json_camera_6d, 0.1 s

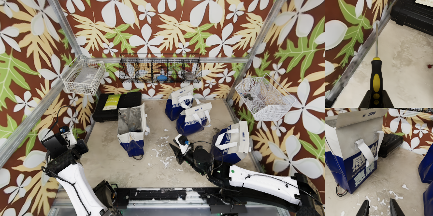R 56 182 654, -66 -39 65, 74 -52 43, 27. L -424 190 649, -36 1 93, 86 -38 33, 15. Camera 839, -1 -66 -75
{"right": {"position": [0.056, 0.182, 0.654], "rotation": [-0.170, -0.762, -0.625, 0.735, -0.521, 0.434], "gripper": 0.027}, "left": {"position": [-0.424, 0.190, 0.649], "rotation": [-0.355, -0.926, -0.129, 0.865, -0.377, 0.331], "gripper": 0.015}}

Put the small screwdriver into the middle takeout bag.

{"right": {"position": [0.056, 0.182, 0.653], "rotation": [-0.169, -0.762, -0.626, 0.735, -0.520, 0.435], "gripper": 0.027}, "left": {"position": [-0.390, 0.147, 0.627], "rotation": [-0.336, -0.938, -0.083, 0.890, -0.345, 0.300], "gripper": 0.008}}
